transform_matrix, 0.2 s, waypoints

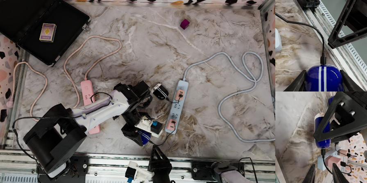R 70 -53 81, 82 16 -55, 57 -8 82, 29. L 116 -13 56, -67 -45 -59, -73 53 43, 57. Camera 132 8 769, 23 2 -97, 4 -100 -1
right matrix: -0.087 0.566 0.820 0.070 0.984 -0.082 0.161 -0.053 0.158 0.820 -0.550 0.081; gripper: 0.029
left matrix: -0.117 -0.732 -0.671 0.116 -0.721 0.528 -0.450 -0.013 0.683 0.431 -0.589 0.056; gripper: 0.057

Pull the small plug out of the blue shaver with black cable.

right matrix: -0.091 0.569 0.817 0.089 0.982 -0.087 0.170 -0.046 0.168 0.818 -0.551 0.072; gripper: 0.028
left gripper: 0.040
